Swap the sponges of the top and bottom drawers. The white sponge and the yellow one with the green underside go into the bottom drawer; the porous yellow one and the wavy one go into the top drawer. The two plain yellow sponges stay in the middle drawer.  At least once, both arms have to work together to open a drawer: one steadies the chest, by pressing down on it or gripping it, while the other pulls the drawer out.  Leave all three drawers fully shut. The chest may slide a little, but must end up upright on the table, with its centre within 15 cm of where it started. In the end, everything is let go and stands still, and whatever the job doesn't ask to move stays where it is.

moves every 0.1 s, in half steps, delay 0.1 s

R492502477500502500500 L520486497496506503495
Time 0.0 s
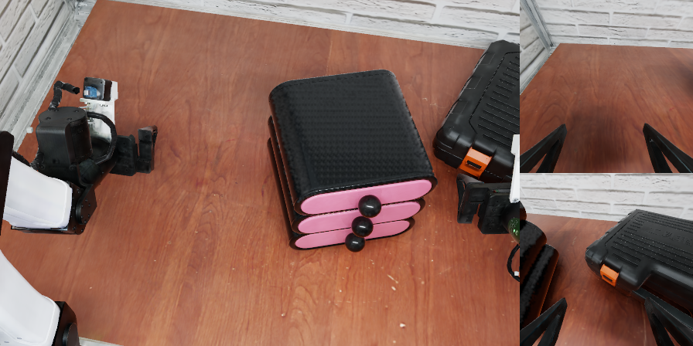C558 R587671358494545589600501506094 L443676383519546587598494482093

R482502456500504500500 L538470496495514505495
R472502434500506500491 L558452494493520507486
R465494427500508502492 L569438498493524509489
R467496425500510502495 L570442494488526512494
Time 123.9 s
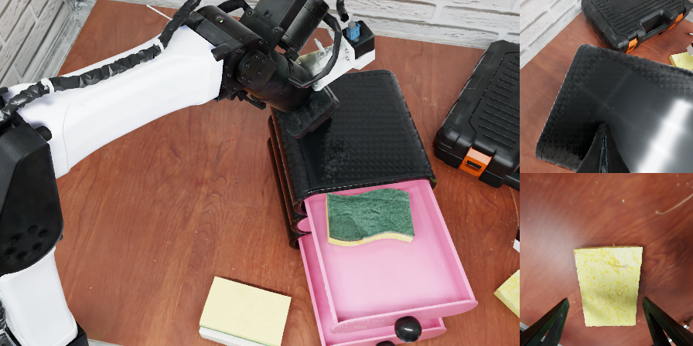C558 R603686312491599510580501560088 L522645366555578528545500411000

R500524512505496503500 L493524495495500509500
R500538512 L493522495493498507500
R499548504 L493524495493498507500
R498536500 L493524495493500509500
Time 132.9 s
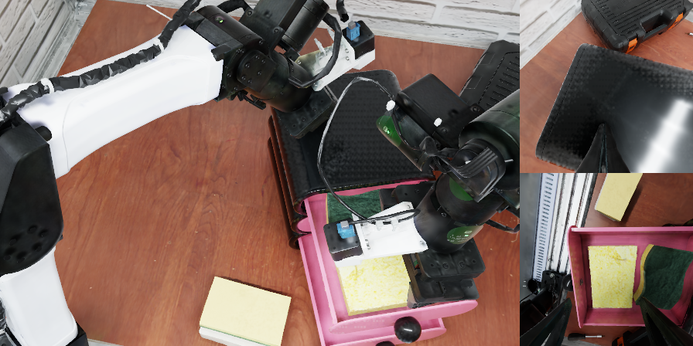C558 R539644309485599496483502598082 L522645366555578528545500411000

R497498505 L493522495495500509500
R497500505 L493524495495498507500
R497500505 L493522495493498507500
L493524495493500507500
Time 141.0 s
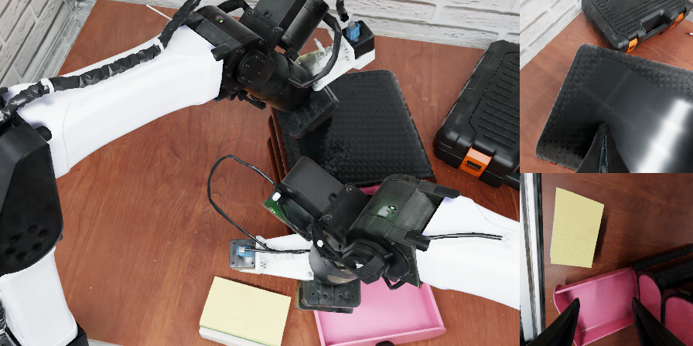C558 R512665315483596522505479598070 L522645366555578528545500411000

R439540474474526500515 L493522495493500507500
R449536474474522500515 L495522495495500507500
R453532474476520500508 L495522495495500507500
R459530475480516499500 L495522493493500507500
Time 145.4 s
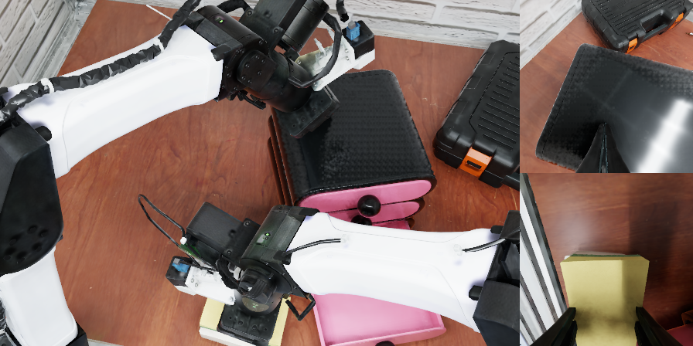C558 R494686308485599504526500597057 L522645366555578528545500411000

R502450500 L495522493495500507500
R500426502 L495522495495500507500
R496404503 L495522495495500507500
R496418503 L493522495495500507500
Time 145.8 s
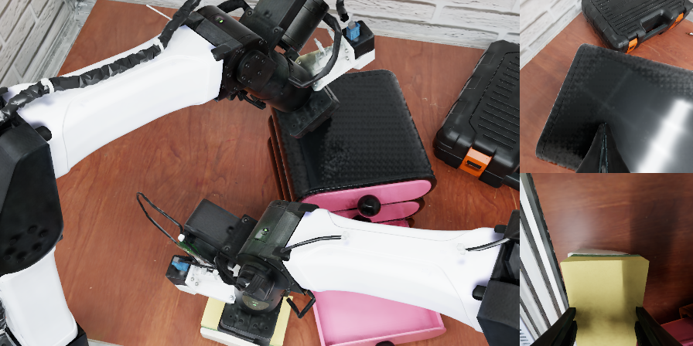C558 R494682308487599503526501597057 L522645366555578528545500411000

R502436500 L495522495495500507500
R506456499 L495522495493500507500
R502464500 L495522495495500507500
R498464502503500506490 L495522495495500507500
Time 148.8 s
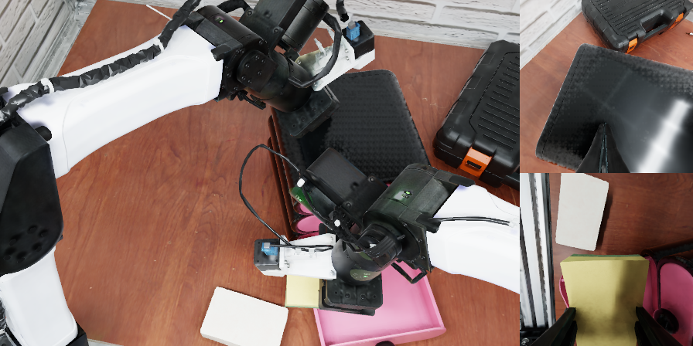C558 R525669313485598510500490600057 L522645366555578528545500411000

R564496517510474500490 L495522493495500507500
R552512517511472502490 L495522495495500507500
R551536515511470502490 L493522495495500507500
R544538507508474501490 L495522495495500507500
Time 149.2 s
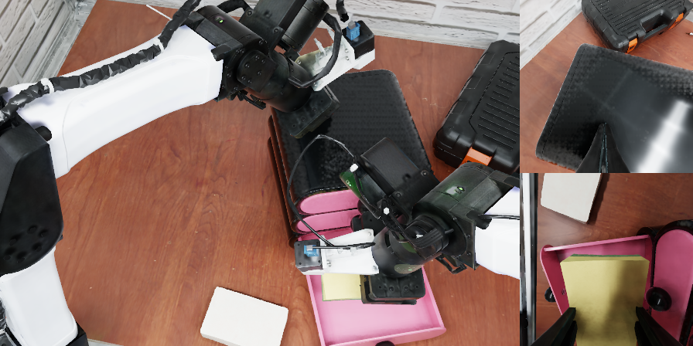C558 R536671316484598512490486599057 L522645366555578528545500411000

R524532508509480503490 L495522495495500507500
R497524509509486507490 L495522495493500507500
R489542504507490507490 L493522495493500507500
R488556500503494504490 L495522495495500507500
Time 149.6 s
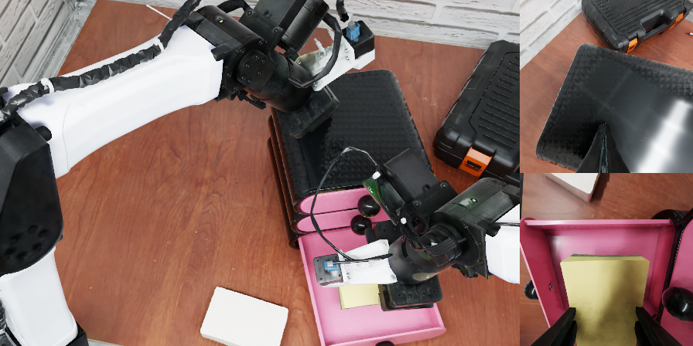C558 R540676317483598514485484598057 L522645366555578528545500411000

R488562500503494504490 L495522493495500507500
R486562500 L495522495495500507500
R488542500 L495522495495500507500
R488520502 L493522495495500507500
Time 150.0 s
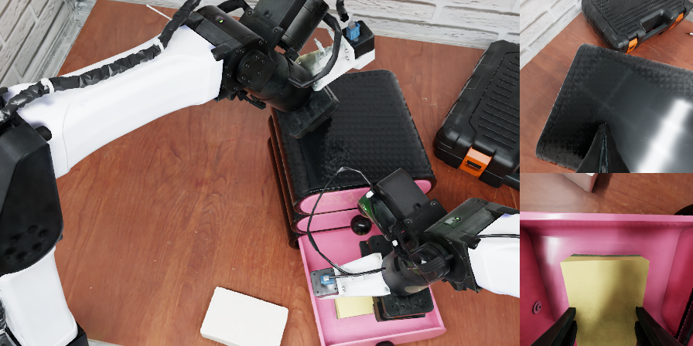C558 R539685317483598514484484597057 L522645366555578528545500411000

R490508502 L495522495495500507500
R495508497 L495522493493500507500
R497508494498498500523 L495522495495500507500
R499508492498498500523 L495522495495500507500
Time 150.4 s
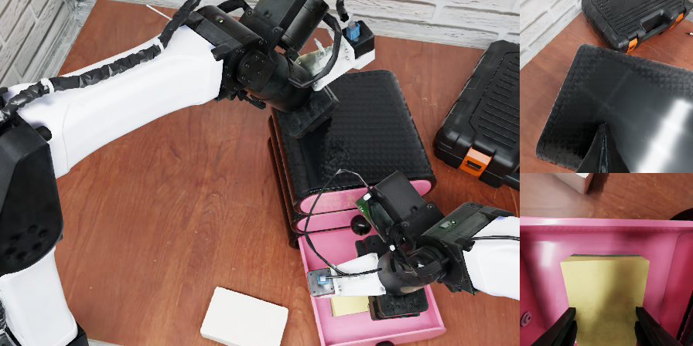C558 R538685318482597516484481597059 L522645366555578528545500411000

R501508492496498501520 L493522495495500507500
R501508494 L493522495495500507500
R501504496 L495522495495500507500
L495522493493500507500
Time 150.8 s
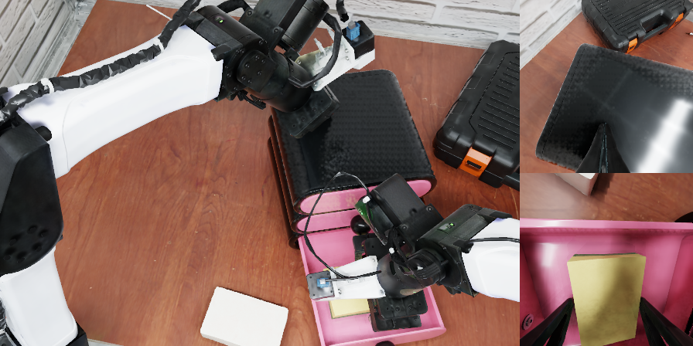C558 R538686317481597514483482597079 L522645366555578528545500411000

R503478495 L495522495493500507500
R503456493 L495522495495500507500
R503434491 L495522495495500507500
R499416494 L495522495495500507500
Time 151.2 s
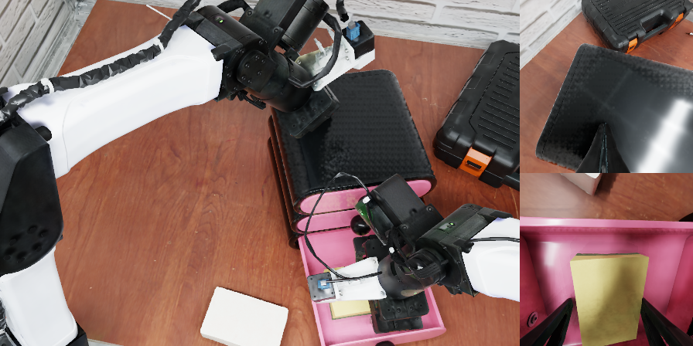C558 R538684316482598512483484597079 L522645366555578528545500411000

R499432496 L493522495495500507500
R503458493 L495522495495500507500
R507482481495502497484 L495522495495500507500
R508488474491502495484 L495522495495500507500
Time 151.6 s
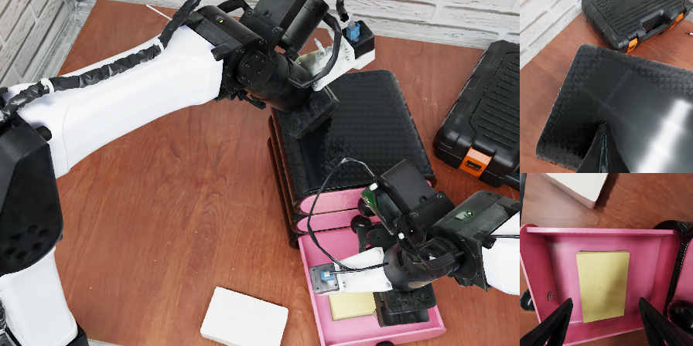C558 R538678315482597513482484597072 L522645366555578528545500411000

R507490468489502498475 L495522495495500507500
R506490466487504498484 L495522495495500507500
R506490464488504500475 L495522493495500507500
R507492460486504498483 L493522495495500507500
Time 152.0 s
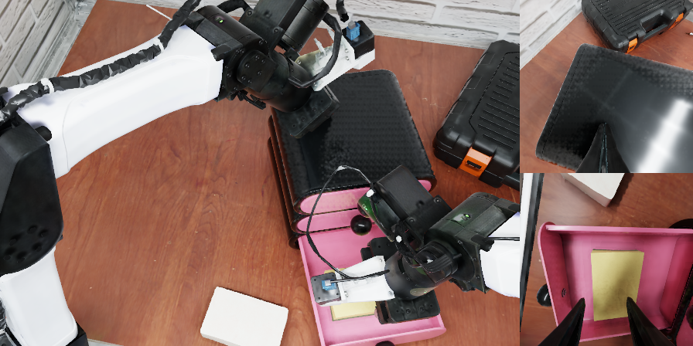C558 R539678311483598508481489598041 L522645366555578528545500411000

R509494460486504498474 L495522495495500507500
R511496456484504499483 L495522495495500507500
R513498455483504497475 L495522495493500507500
R510498454483504497484 L495522495495500507500
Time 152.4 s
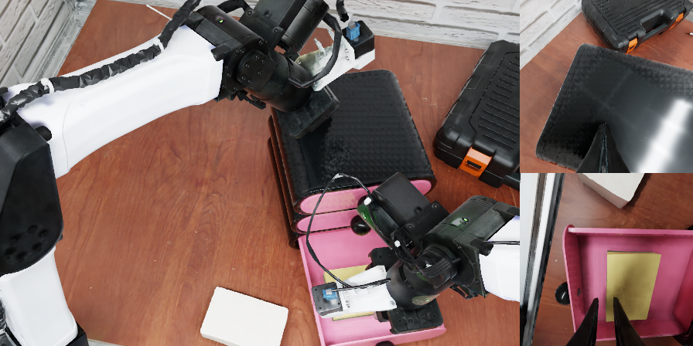C558 R539679307484599501481496598004 L522645366555578528545500411000

R508496466489504498500 L495522495495500507500
R508494476494504499500 L495522495495500507500
R508510486496506501500 L495522495495500507500
R505526493 L495522495495500507500
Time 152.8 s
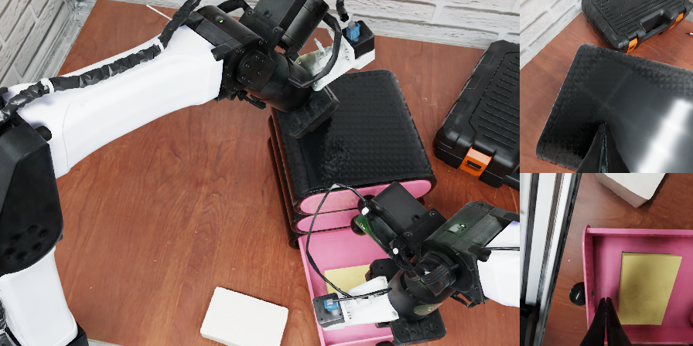C558 R540680303485599497481500598000 L522645366555578528545500411000

R503542495 L495522495495500507500
R499548504 L495522495495500507500
R495534507 L495522495495500507500
R495516509 L493522495495500507500
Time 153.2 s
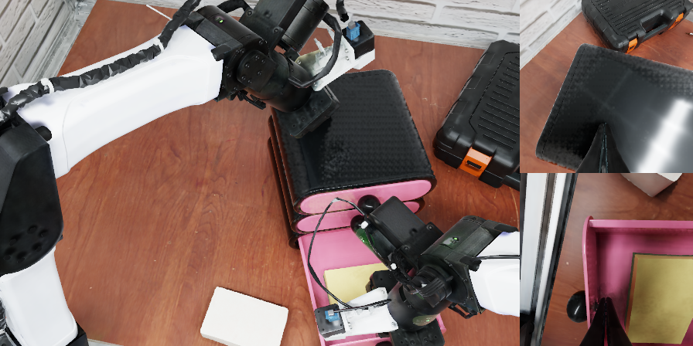C558 R540687302485599496481501598000 L522645366555578528545500411000

R496502513502504502517 L493522495495500507500
R497496521504504501517 L495522495495500507500
R496494525504504501530 L495522495495500507500
R501494520502504498518 L495522495493500507500
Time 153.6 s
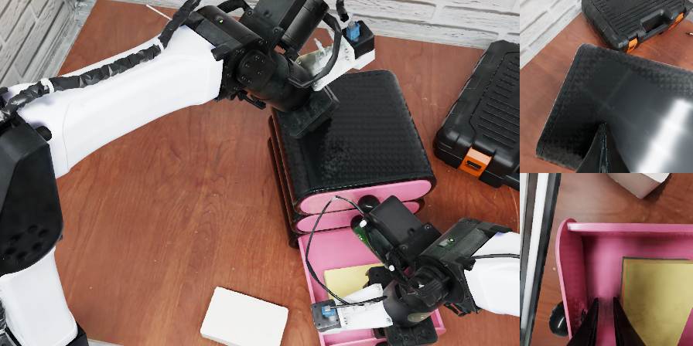C558 R539687306483598500481496598023 L522645366555578528545500411000

R502494522502502498527 L495522495495500507500
R501494520499502496518 L495522495495500507500
R502494522500502498528 L495522495495500507500
R503494520501502496518 L493522495495500507500
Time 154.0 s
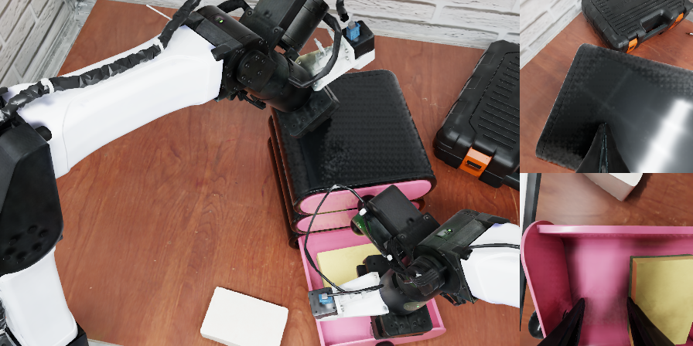C558 R538687310482598503482493598057 L522645366555578528545500411000

R504492522502502498527 L495522495495500507500
R503494520501502496518 L495522495495500507500
R506494513499502496510 L495522495495500507500
R509496503 L495522495495500507500
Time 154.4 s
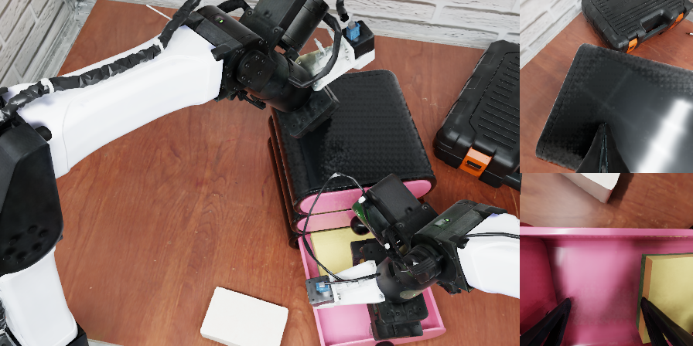C558 R537686314481598506482491598084 L522645366555578528545500411000

R508494501 L493522495495500507500
R506494501 L495522495495500507500
R508472499 L495522495493500507500
R508450497 L495522495493500507500
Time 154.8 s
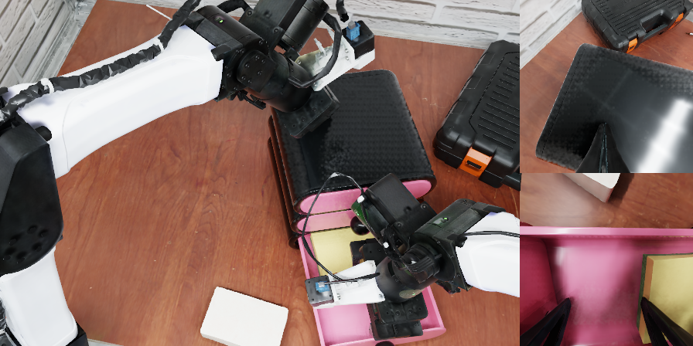C558 R537686313482598505482492598084 L522645366555578528545500411000

R505432495 L495522495495500507500
R505420495 L495522495495500507500
R506438497 L495522495495500507500
R508464497 L495522495495500507500
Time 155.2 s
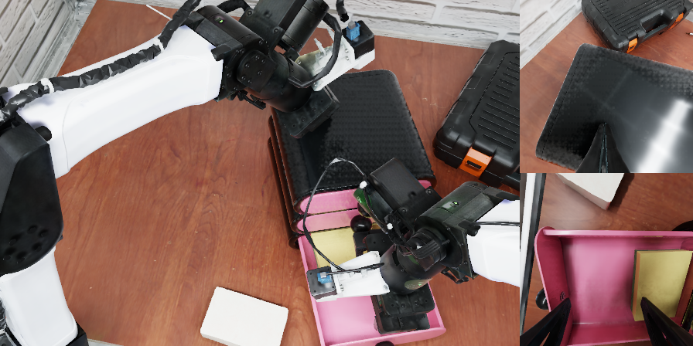C558 R537676313482598504482492598084 L522645366555578528545500411000

R510484496 L495522495495500507500
R506490499 L495522495493500507500
R503488504 L493522495495500507500
R501488506 L495522495495500507500
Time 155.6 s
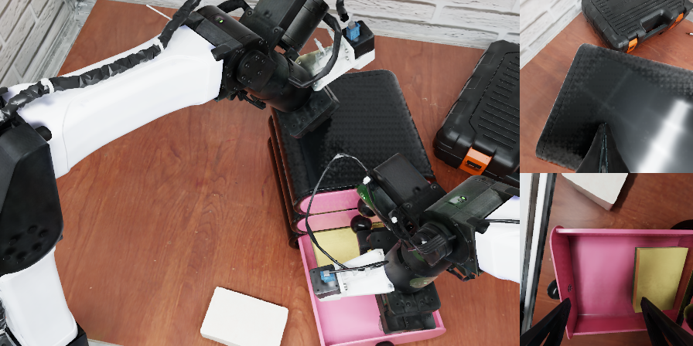C558 R538676312484599502482495598084 L522645366555578528545500411000

R499488506 L495522495495500507500
R499490506 L495522495495500507500
R499492506 L495522495495500507500
R499496504 L495522495495500507500
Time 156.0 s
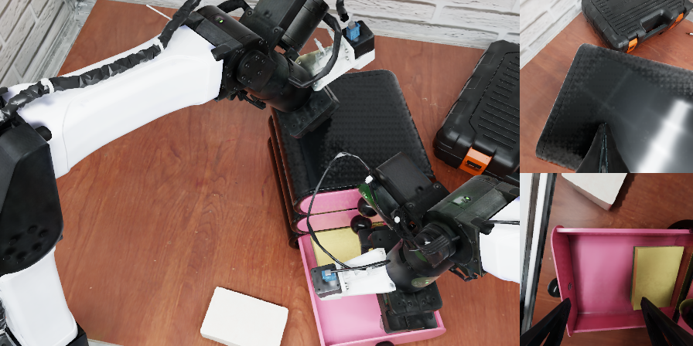C558 R538675312483598504482493598084 L522645366555578528545500411000

L495522495495500507500
L493522495493500507500
L495522495495500507500
L495522495495500507500
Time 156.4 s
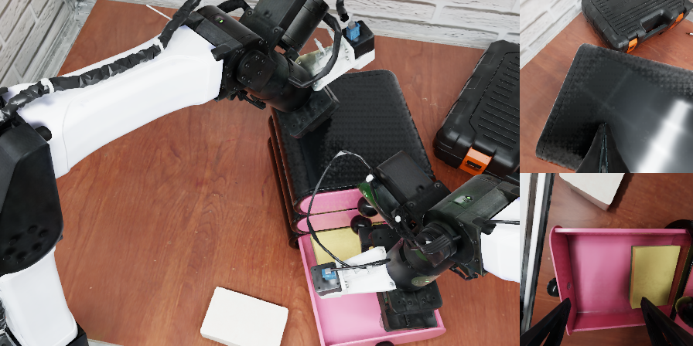C558 R538674313483598505482492598084 L522645366555578528545500411000

R477494494498508500500 L495522495495500507500
R453490488496514501500 L495522495495500507500
R428488482496520501500 L495522495493500507500
R417498480492526499500 L495522495493500507500
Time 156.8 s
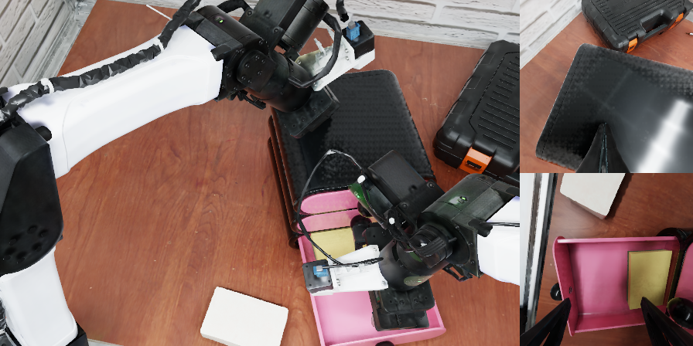C558 R532671312481598507486491599084 L522645366555578528545500411000

R417506478489532496500 L495522495495500507500
R447510485491528495500 L495522495495500507500
R445516489491528495506 L493522495495500507500
R440520492491530495506 L495522495495500507500
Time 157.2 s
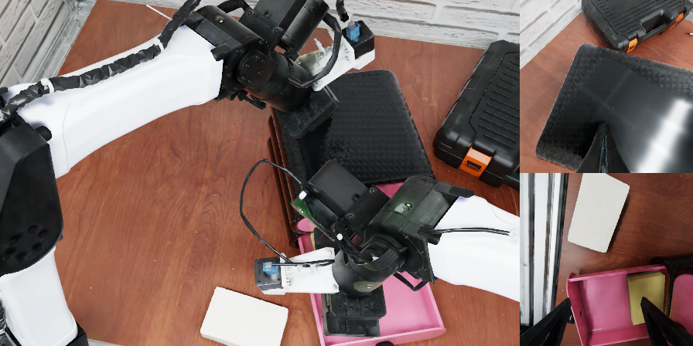C558 R521670309482598506497494600086 L522645366555578528545500411000

R419526492491530495500 L495522495495500507500
R436524493493524497500 L495522495495500507500
R440528494493526497500 L493522495495500507500
R443530498496526499500 L493522495495500507500
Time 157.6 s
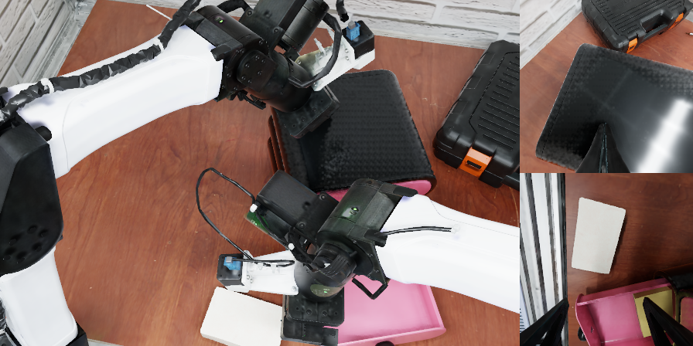C558 R510672308484599504509497600089 L522645366555578528545500411000

R437532497496524499500 L495522495495500507500
R442534494496520499500 L495522495495500507500
R455528498498518498500 L495522495493500507500
R461524499498514498500 L495522495493500507500
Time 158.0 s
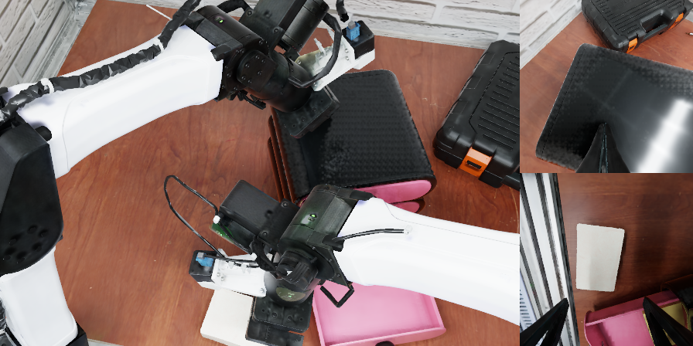C558 R501675307485599503520500598089 L522645366555578528545500411000

R467524500498512498500 L495522495495500507500
R471526497498510498500 L495522495495500507500
R477528496498508498500 L495522495495500507500
R477526496500506498500 L495522495495500507500
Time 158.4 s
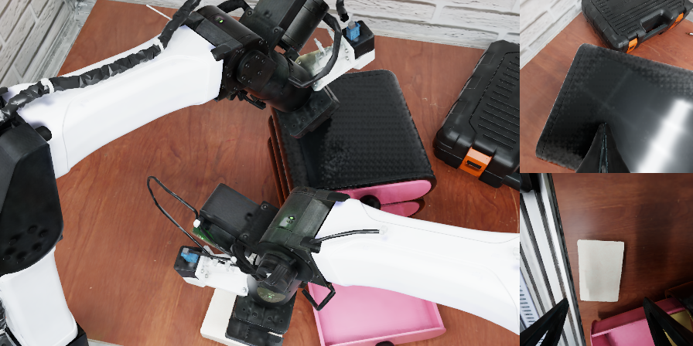C558 R497676307485599503525501597089 L522645366555578528545500411000

R475524498500506498500 L495522495495500507500
R473524499 L495522495495500507500
R478524500500504498500 L495522495495500507500
R486522498 L495522495495500507500
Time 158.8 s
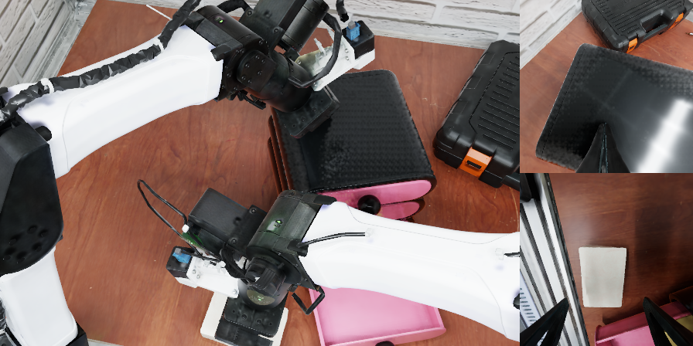C558 R495677307485599503527501596089 L522645366555578528545500411000

R490520500 L495522495495500507500
R492518499 L495522495495500507500
R492518499 L495522495495500507500
R492520499 L495522495495500507500
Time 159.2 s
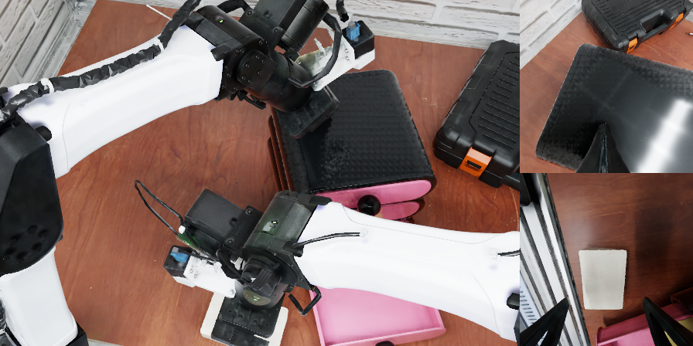C558 R494677307485599503528501596089 L522645366555578528545500411000

R494518499 L495522495495500507500
R496510499 L495522495495500507500
L495522495495500507500
L495522495495500507500
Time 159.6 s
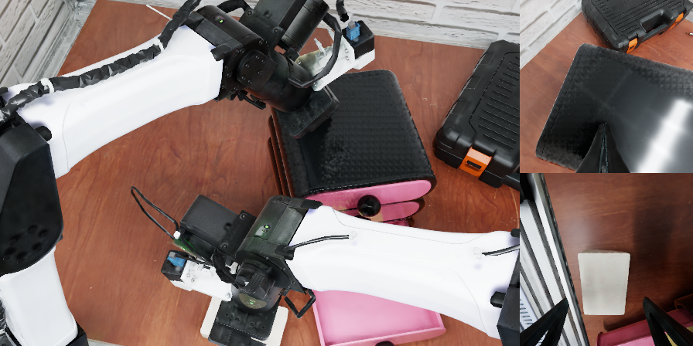C558 R494679307486599503528501596089 L522645366555578528545500411000

L495522495495500507500
L495522495495500507500
L495522495495500507500
L495522495495500507500
R501518496500502500500 L495522495495500507500
R503538493500504500500 L495522495495500507500
R505554493 L495522495495500507500
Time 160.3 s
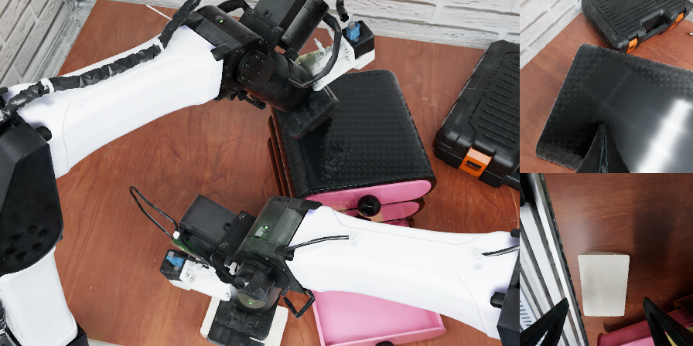C558 R493680307484599504528500596089 L522645366555578528545500411000

R509566494 L495522495495500507500
R504564497 L495522495495500507500
R502560500 L493522495495500507500
R502542500 L495522495495500507500
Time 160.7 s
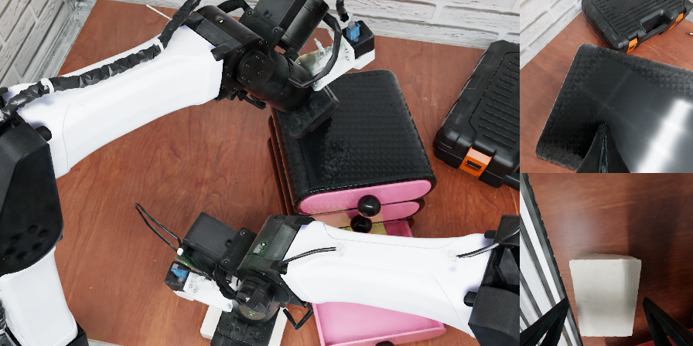C558 R494689306486599504529501596089 L522645366555578528545500411000

R502526500 L495522495495500507500
R504514499 L495522495495500507500
R506510499 L495522495495500507500
R510510496 L495522495495500507500
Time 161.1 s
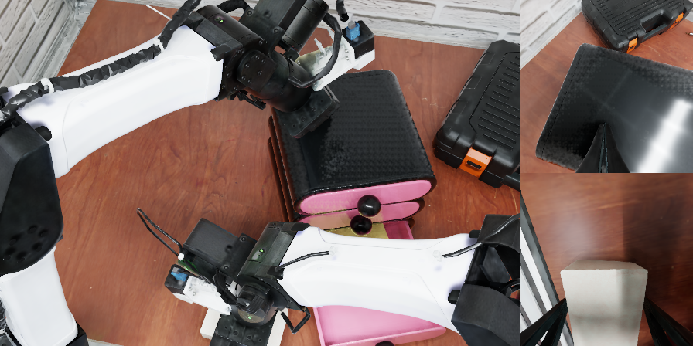C558 R493691306484599505529500596089 L522645366555578528545500411000

R511512496 L495522495495500507500
R510510496498500498460 L495522495495500507500
R508506497498500498460 L495522495495500507500
R504502499500500500460 L495522495495500507500
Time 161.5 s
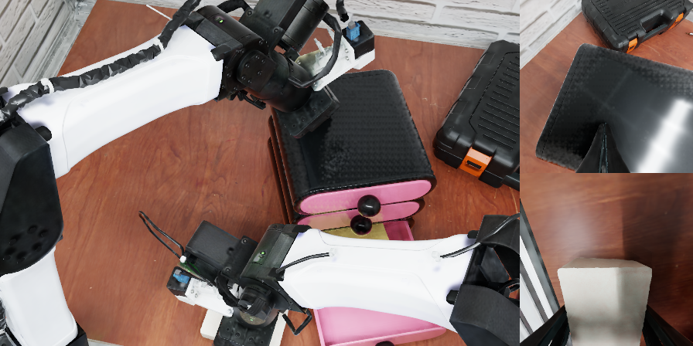C558 R494692306485599504529500596058 L522645366555578528545500411000

R502502500500500500460 L495522495495500507500
R502500500500500500460 L495522495495500507500
R502500500500500500460 L495522495495500507500
R502484500 L495522495495500507500
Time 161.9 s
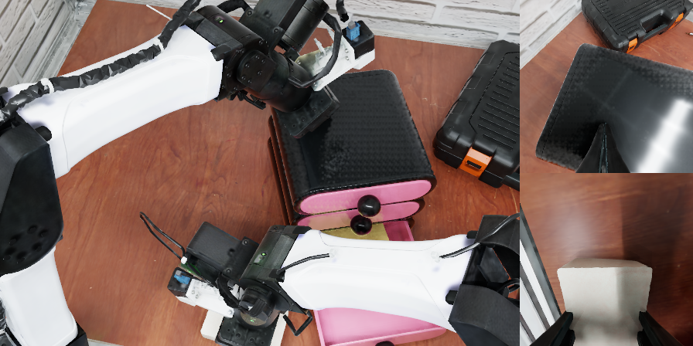C558 R494692306485599504529500596058 L522645366555578528545500411000

R502470500 L495522495495500507500
R502444500 L495522495495500507500
R498420502 L495522495495500507500
R492408503 L495522495495500507500
R493406505 L495522495495500507500
R494426503 L495522495495500507500
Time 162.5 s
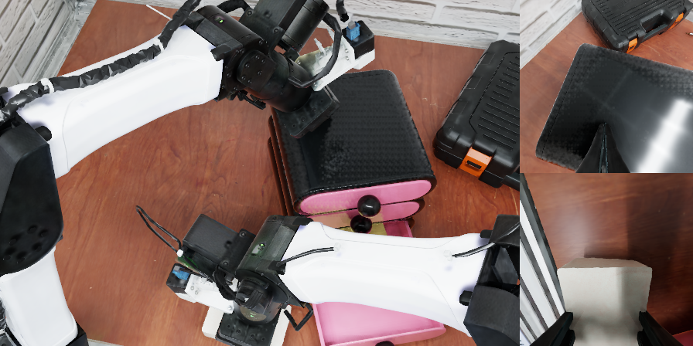C558 R494685306486599504529501596058 L522645366555578528545500411000

R498450500 L495522495495500507500
R500464500 L495522495495500507500
R496468503 L495522495495500507500
R492466503 L495522495495500507500
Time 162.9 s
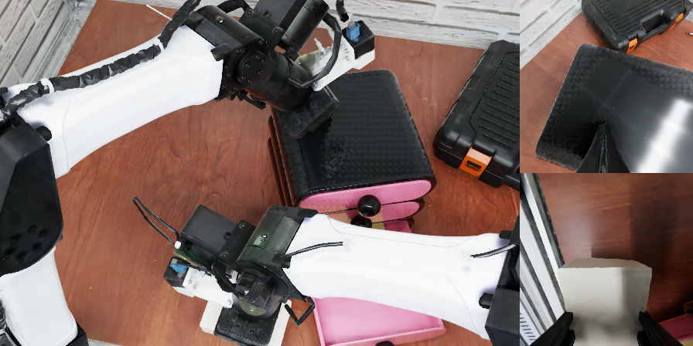C558 R494683305487599503529501596058 L522645366555578528545500411000

R491466506503500506490 L495522495495500507500
R491468506503500506490 L495522495495500507500
R492476503 L495522495495500507500
R498488500 L493522495495500507500
